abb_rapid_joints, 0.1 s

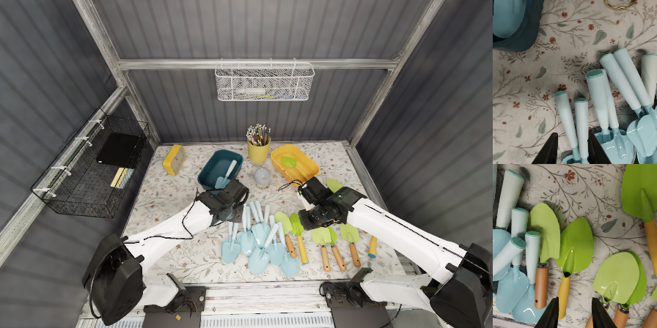R joints 34 76 58 -59 4 21, 219 -167 120, 20 7 -98, 23 -97 -3, 35. L joints -40 84 59 -43 -10 -25, 270 114 109, 39 -11 -92, -24 -97 1, 31. Camera -49 60 799, 63 -1 -78, -2 -100 -1
T_ROB_R: MoveAbsJ [33.5,76.5,57.9,-59.3,4.0,20.9], vmax, fine, tool0;
T_ROB_R: g_MoveTo 34.7;
T_ROB_L: MoveAbsJ [-40.4,84.1,58.8,-42.8,-10.0,-25.0], vmax, fine, tool0;
T_ROB_L: g_MoveTo 31.1;

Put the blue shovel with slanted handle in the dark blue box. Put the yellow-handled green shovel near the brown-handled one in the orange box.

T_ROB_R: MoveAbsJ [41.9,70.5,53.3,-63.0,7.9,35.2], vmax, fine, tool0;
T_ROB_R: g_MoveTo 34.4;
T_ROB_L: MoveAbsJ [-47.2,77.6,54.6,-46.5,-15.2,-34.7], vmax, fine, tool0;
T_ROB_L: g_MoveTo 32.0;
